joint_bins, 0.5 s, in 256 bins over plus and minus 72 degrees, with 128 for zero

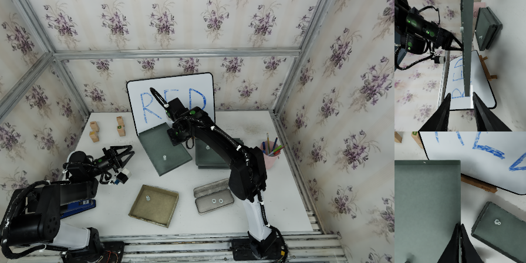R joints 38 119 116 -60 3 8, 393 3 191, 40 25 -88, 51 -86 -1, 2. L joints 6 84 23 61 63 90, 327 191 197, 56 -83 0, 1 1 -100, 34. Camera -146 -66 863, 65 -2 -76, -2 -100 0

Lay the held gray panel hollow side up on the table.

127 150 145 127 111 93 0 144 101 131 77 113 144 94
